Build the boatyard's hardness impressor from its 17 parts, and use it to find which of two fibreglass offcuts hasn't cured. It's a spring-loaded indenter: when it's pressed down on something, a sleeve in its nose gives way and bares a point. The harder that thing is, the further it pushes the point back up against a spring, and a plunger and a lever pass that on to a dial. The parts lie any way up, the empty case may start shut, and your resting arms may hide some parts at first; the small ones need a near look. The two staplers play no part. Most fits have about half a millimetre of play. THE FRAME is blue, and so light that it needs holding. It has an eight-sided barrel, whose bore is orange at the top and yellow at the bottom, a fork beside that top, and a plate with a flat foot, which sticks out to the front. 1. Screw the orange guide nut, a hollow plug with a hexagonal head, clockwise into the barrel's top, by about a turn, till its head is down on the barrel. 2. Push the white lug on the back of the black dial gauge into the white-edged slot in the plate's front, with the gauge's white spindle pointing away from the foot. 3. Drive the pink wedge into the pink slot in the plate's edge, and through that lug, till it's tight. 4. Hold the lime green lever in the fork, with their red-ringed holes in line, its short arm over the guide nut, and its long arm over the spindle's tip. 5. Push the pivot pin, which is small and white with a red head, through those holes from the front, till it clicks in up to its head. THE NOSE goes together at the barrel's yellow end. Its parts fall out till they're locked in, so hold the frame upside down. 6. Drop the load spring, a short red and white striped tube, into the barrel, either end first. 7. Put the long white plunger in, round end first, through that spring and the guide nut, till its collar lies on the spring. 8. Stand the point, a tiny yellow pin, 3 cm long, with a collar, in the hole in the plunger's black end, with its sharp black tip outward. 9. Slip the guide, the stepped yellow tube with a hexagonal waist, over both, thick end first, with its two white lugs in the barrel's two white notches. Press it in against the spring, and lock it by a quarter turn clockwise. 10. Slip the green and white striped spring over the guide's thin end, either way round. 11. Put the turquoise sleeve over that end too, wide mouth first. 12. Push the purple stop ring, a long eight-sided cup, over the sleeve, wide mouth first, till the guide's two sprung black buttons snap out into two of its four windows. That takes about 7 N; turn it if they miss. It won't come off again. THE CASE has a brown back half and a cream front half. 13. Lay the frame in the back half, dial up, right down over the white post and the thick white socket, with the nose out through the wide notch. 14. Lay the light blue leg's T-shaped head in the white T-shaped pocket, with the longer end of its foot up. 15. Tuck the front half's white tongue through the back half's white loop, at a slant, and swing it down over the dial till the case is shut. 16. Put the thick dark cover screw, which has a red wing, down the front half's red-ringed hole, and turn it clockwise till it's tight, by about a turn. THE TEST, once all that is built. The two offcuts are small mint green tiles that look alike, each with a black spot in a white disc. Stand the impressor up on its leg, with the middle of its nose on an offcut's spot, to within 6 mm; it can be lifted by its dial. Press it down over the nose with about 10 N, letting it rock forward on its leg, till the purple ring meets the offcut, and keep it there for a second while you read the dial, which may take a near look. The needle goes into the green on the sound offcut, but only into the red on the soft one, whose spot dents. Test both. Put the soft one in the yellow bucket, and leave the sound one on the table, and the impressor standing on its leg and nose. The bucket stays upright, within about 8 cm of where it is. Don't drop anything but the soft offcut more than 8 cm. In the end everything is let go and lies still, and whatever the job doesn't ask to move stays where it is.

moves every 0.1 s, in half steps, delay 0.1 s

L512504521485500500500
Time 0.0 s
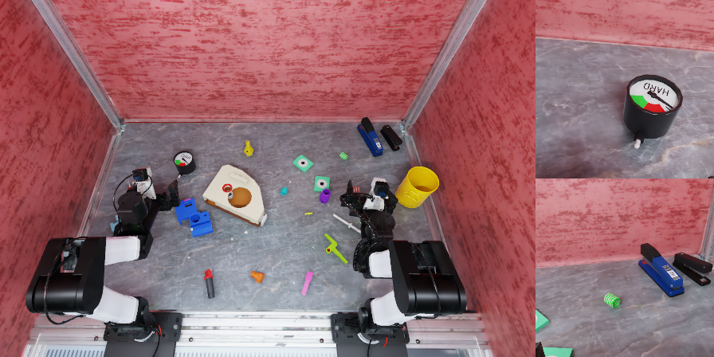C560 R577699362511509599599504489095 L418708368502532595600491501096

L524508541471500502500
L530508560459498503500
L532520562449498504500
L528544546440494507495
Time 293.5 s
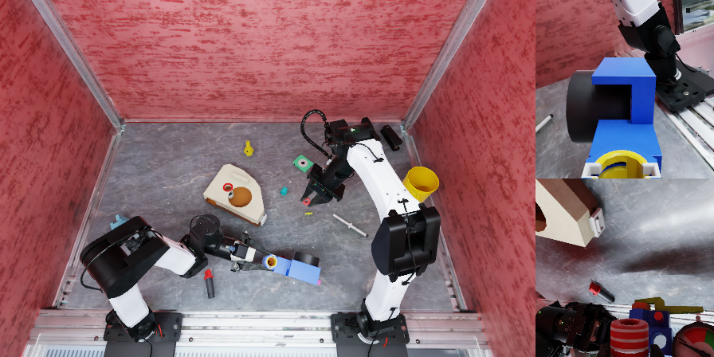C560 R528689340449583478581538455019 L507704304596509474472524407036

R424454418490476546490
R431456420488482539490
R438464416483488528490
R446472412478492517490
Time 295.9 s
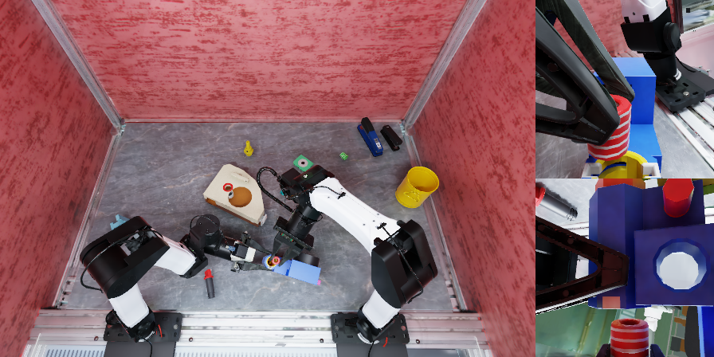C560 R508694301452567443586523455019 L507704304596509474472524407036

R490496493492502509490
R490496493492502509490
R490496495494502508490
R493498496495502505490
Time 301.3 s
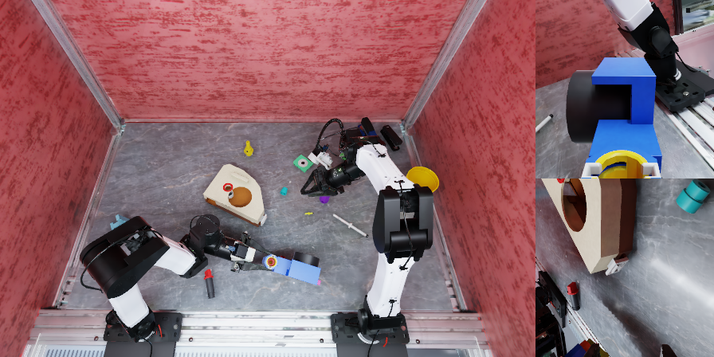C560 R532704356428568490566572521031 L507704304596509474472524407036

R576494505552486491500
R581500500551486490500
R584504497552484487500
R576504495548486486500
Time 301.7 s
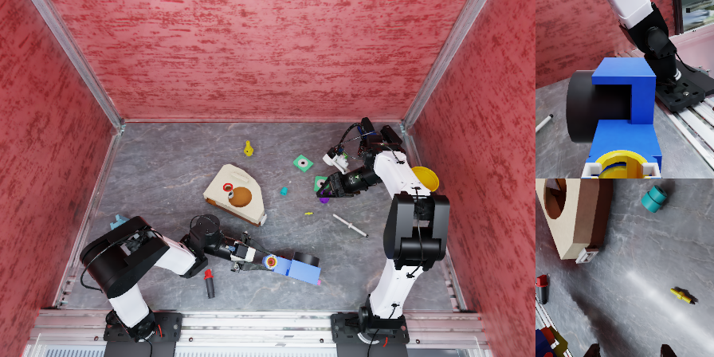C560 R544706355430571500566565537031 L507704304596509474472524407036

R577504493549484484496
R580506488551482481500
R571506486545484481500
R576508482546484479500
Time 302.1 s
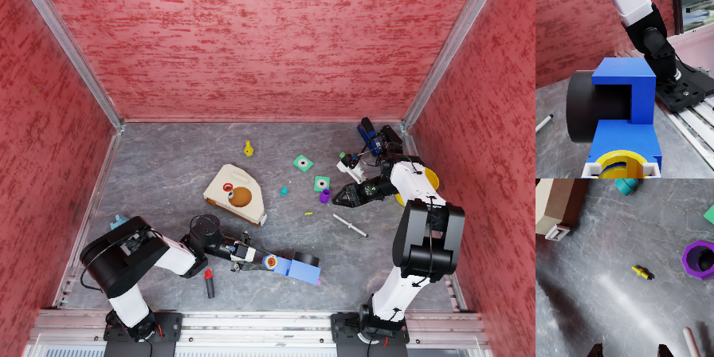C560 R556708352433574509566554552028 L507704304596509474472524407036

R577510478547482476500
R569510478541484478500
R570512474543482475500 L498500509490494503490
R570514470542480473500 L495500518481488507490
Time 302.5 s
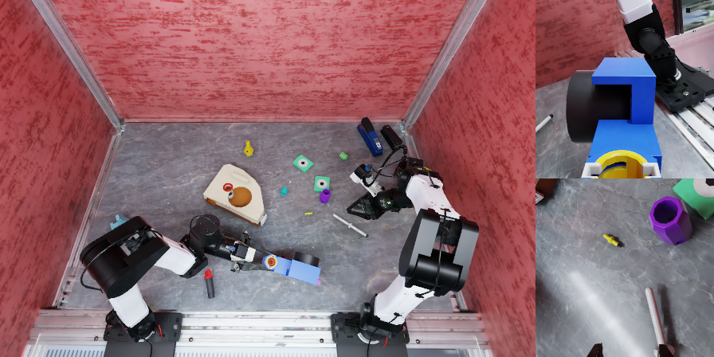C560 R566711347438577517566539564028 L507704304596509474472523407036

R562514470538482474500 L496500522477486509490
R560512470536482473500 L496500524474484510490
R552512473534482472500 L495504526472484510490
R550512471532482472500 L495506526472484512490
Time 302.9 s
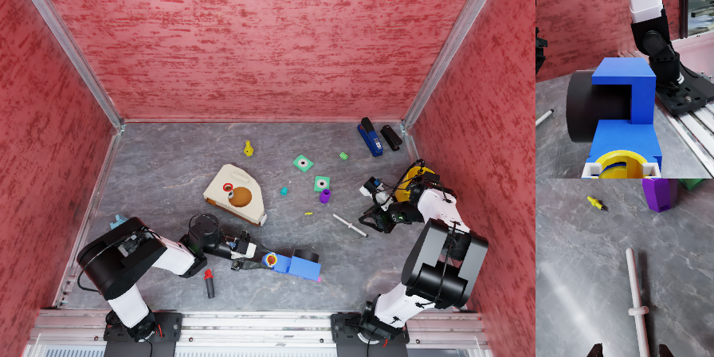C560 R575715341443579524564523573028 L507703305597510477475516404036

R543510475526486476500 L496506522476486511490
R531514485523488479500 L496504522477486509490
R521518492518490482500 L497504520479488508490
R515518496516492485500 L497506520479488508490
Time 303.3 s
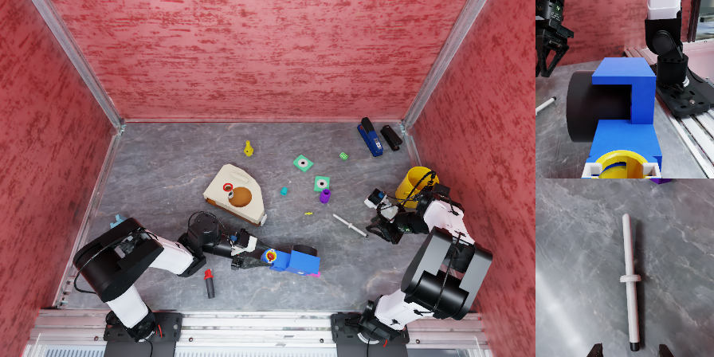C560 R580718336448581528560511579028 L507704307597511480480505402036

R516514499515496485500 L497504520481488507490
R516512499513498486500 L497502518485490506490
R516510499513498486500 L497502518487490504490
R516510499513498486500 L497502518487490504490
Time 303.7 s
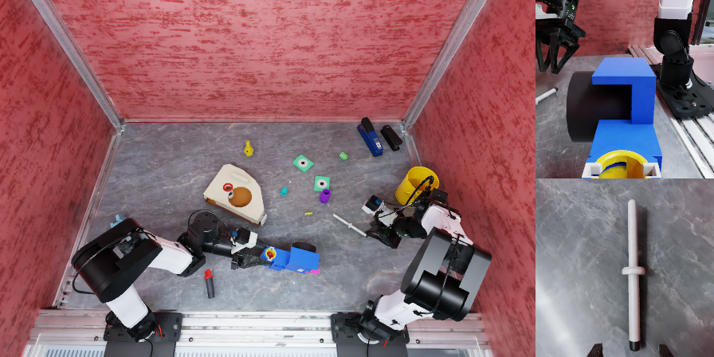C560 R580722335450581529557506582028 L506704308598512483483498402036

R516506499511500488500 L499502517488490503490
R515502502510502491500 L498502515490492503490
R514496504508502491500 L499500513493494504490
R512494505506502492500 L499500511495494504490
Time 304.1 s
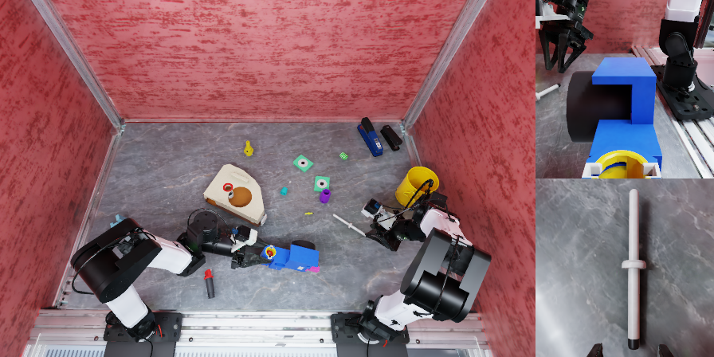C560 R580723334451582531556502583028 L506704309598513484485494401036

R511494503506502492500 L499500511496496501490
R511494503505502495500 L499500511
R509494502505502495500 L500500508
R506498500 L502500506
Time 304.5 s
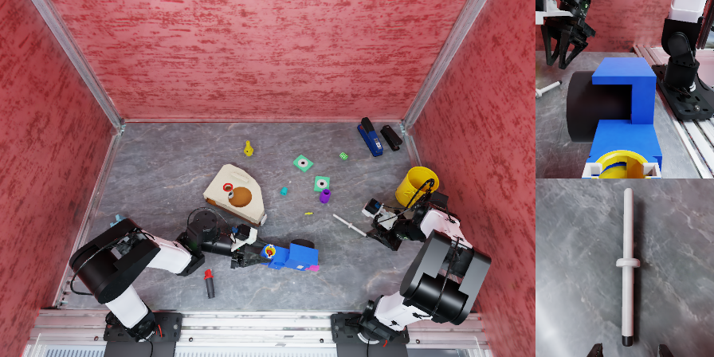C560 R581723335453582533556499583028 L506704310598513485486492401036

L501500504
hold
hold
hold
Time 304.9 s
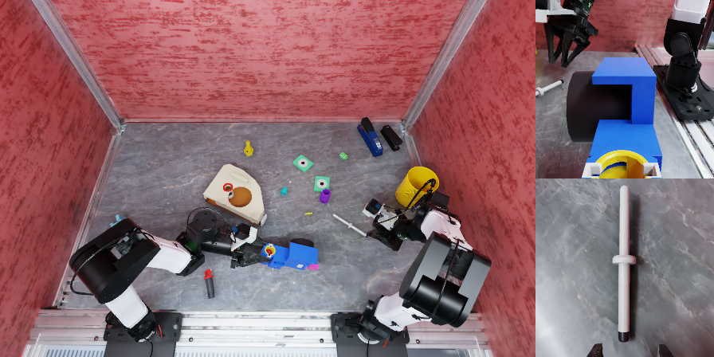C560 R582723335454582534557498582028 L506704310598513486487491401036

hold
hold
hold
hold
hold
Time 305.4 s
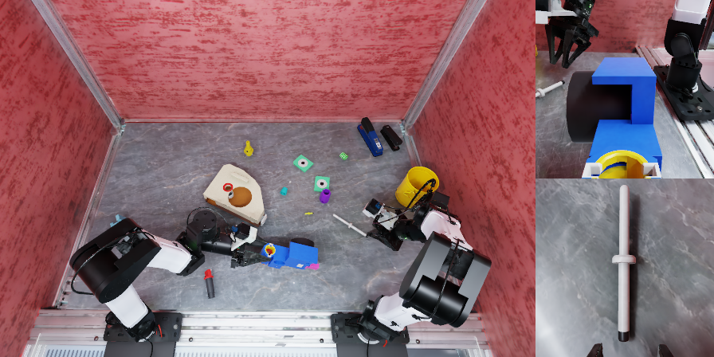C560 R582723335454582534557498582028 L506704311598513486487492401036

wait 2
R487516504499500504500
R477528509502498506500
R474532512502498506500
R473532516502498506500
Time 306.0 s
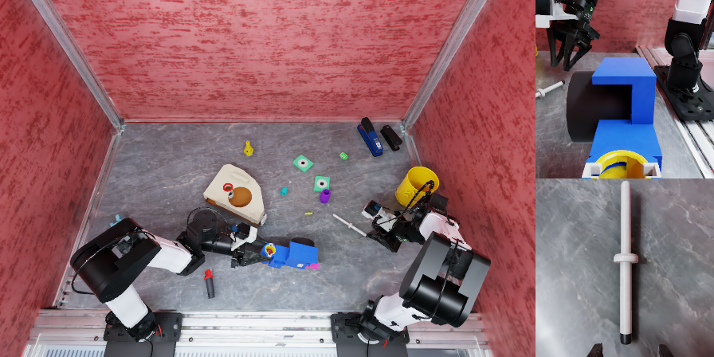C560 R581725334454582534557498582028 L506704311598513486487492401036

R474528520502498506500
R476524519502500508500
R480522516502500508500
R481516514502500508500
